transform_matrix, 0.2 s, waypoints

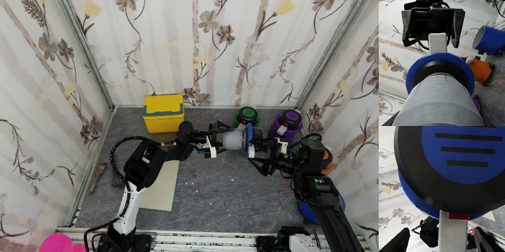R 267 -175 287, 56 79 -25, -30 -9 -95, 81. L 359 -111 236, -15 -98 13, -31 -8 -95, 88. Camera -133 39 920, 63 2 -77, 2 -100 -1
right matrix: 0.772 -0.300 0.560 0.267 -0.606 -0.085 0.791 -0.175 -0.189 -0.950 -0.247 0.287; gripper: 0.081
left matrix: -0.940 -0.306 -0.149 0.359 0.181 -0.079 -0.980 -0.111 0.288 -0.949 0.129 0.236; gripper: 0.088

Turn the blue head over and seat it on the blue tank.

right matrix: 0.740 -0.340 0.581 0.271 -0.636 -0.072 0.768 -0.179 -0.219 -0.938 -0.270 0.274
left matrix: -0.941 -0.305 -0.149 0.359 0.181 -0.080 -0.980 -0.111 0.287 -0.949 0.130 0.236; gripper: 0.070
